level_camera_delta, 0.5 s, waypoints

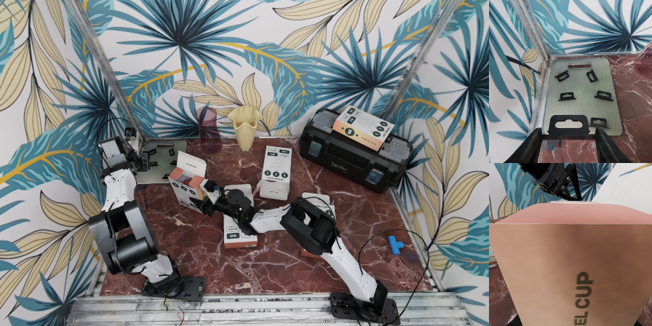R -180 774 457, -89 3 45, 45 1 89, 56. L -394 690 565, -12 60 79, 99 10 7, 51. Camera 883, 0 79 61, 100 0 0

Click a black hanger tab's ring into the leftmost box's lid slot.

R500500500500500500498 L570430445457552496489
